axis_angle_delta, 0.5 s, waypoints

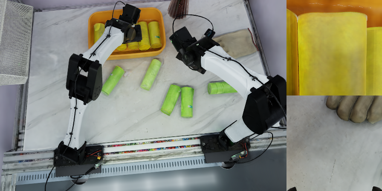R 339 -210 122, 39 -32 -86, -65 -76 -2, 77. L 521 38 46, 45 -15 -88, -3 -99 15, 42. Camera -45 31 909, 30 -2 -95, -9 -100 -1

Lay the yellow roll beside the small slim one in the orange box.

right rotation: 0.77 0.64 0.02 0.3; gripper: 7.8
left position: 0.0 0.0 -0.7; rotation: 0.59 0.72 0.36 0.7; gripper: 5.5
